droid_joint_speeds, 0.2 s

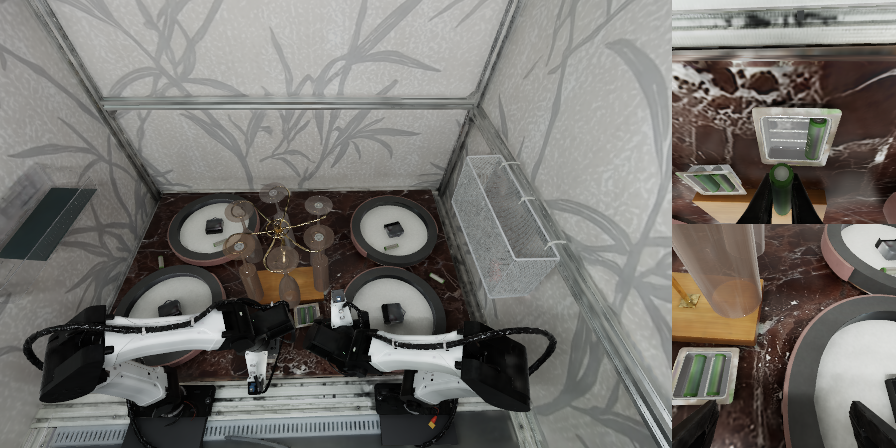R joints 72 70 29 -22 46 51, 191 -117 87, 78 6 -62, 13 -99 6, 95. L joints -67 83 49 -48 -10 113, 126 79 62, 21 -5 -98, 1 100 -5, 13. Camera -139 -90 904, 63 -2 -78, -1 -100 1

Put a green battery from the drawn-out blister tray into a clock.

[0.00, 0.00, 0.00, 0.00, 0.00, 0.00, 0.00, 0.69, -0.82, -0.20, -0.69, 0.15, -0.59, 1.00]
